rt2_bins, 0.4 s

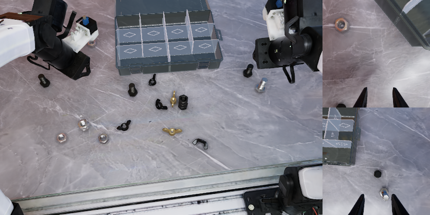R 327 -308 134, 58 -1 -82, 0 -100 0, 40. L 400 151 61, 28 -25 -93, -68 -73 0, 39. Camera -101 6 706, 48 -7 -87, -14 -99 0

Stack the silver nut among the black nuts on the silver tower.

0 128 128 128 128 128 128 147 166 125 125 122 123 111 147
